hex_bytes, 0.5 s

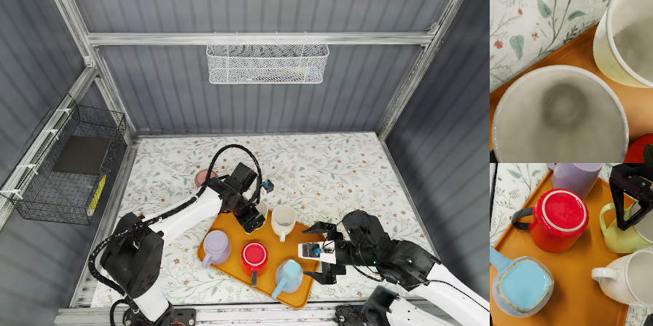R 165 701 256, -69 67 26, 5 -32 95, 97. L 16 772 411, 37 90 22, 53 -1 -85, 97. Camera 882, -1 78 63, 100 1 0

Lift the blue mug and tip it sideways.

79377186699A62B9210077F980F7077FF800801000
